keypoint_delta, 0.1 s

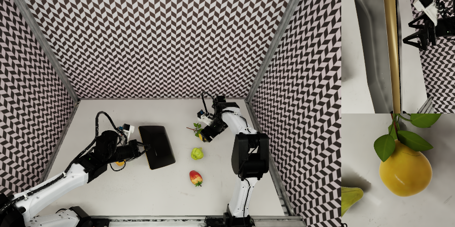R 204 799 515, -14 98 11, 75 3 66, 91. L -102 687 381, 81 40 44, 51 -85 -16, 4. Camera 886, 0 77 64, 100 0 0

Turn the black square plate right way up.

R499491502491499506488494522 L503481502498504498499485512
